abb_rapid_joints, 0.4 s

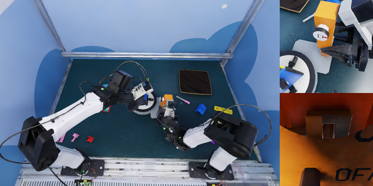R joints 57 96 20 54 47 24, 297 -93 98, 96 10 -26, 7 -99 -14, 39. L joints -37 82 64 -30 25 25, 267 18 208, 24 -70 -67, -95 -32 0, 10. Camera -123 27 847, 57 2 -82, 2 -100 0
T_ROB_R: MoveAbsJ [57.0,96.5,20.3,54.5,46.5,24.3], vmax, fine, tool0;
T_ROB_R: g_MoveTo 39.2;
T_ROB_L: MoveAbsJ [-37.0,81.7,64.0,-30.0,24.8,25.1], vmax, fine, tool0;
T_ROB_L: g_MoveTo 9.6;

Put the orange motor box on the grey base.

T_ROB_R: MoveAbsJ [56.2,99.7,19.6,58.5,45.2,22.6], vmax, fine, tool0;
T_ROB_R: g_MoveTo 26.6;
